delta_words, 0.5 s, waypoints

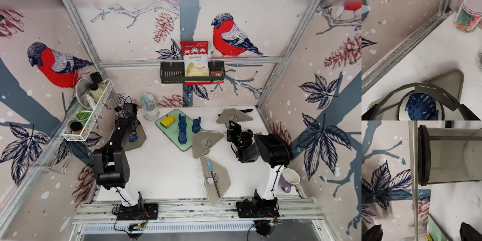R 312 784 603, -18 12 98, 2 99 -12, 77. L -349 702 559, -49 72 49, 71 1 70, 77. Camera 880, -2 76 65, 100 2 0

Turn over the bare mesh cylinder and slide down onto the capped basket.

R down 1 near 1 tipaway 0 close 1 L down 60 away 4 tipaway 1 close 7
